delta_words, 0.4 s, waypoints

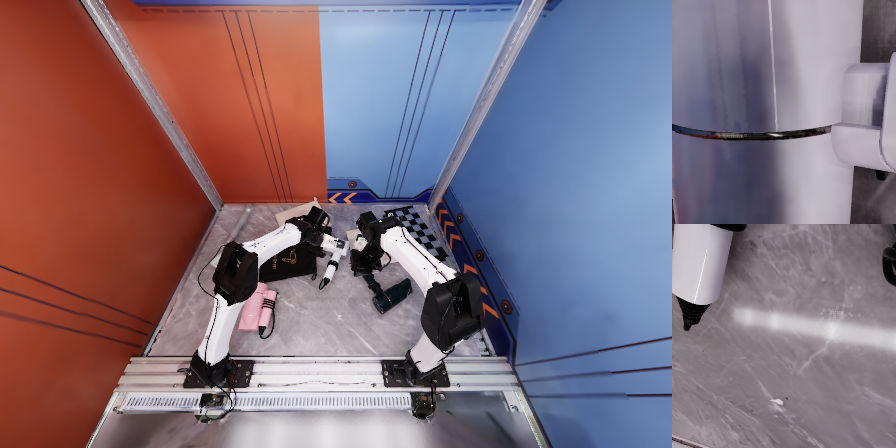R 67 656 330, -33 94 -9, 94 34 0, 0. L -46 744 512, 36 88 31, -28 42 -86, 85. Camera 793, 0 76 65, 100 1 0

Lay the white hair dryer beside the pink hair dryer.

R right 0 tipaway 0 L right 11 down 13 away 11 tipaway 1 tipright 1 close 1
